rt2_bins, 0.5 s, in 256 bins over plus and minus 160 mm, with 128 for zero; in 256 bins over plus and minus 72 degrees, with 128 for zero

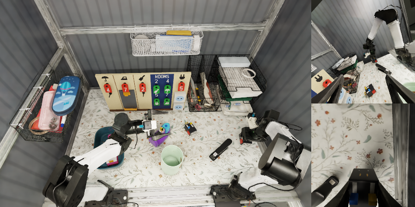R 267 -456 68, 29 0 -96, -14 -99 -5, 48. L 236 7 308, 3 -99 11, -86 -8 -50, 84. Camera -112 57 900, 61 -1 -79, -4 -100 -2

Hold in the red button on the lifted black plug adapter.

0 108 184 204 128 99 175 246 128 128 128 128 128 128 21
